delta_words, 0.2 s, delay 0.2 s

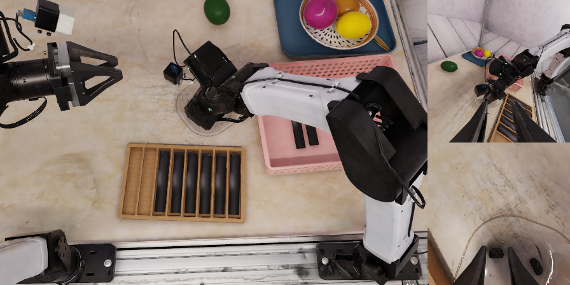R -32 687 346, -39 88 25, 53 -1 85, 31. L -164 460 306, 93 20 30, 36 -35 -87, 33. Camera 710, 1 93 36, 100 -1 0

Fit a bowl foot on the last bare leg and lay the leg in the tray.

R right 4 down 8 near 4 tipright 1 close 1
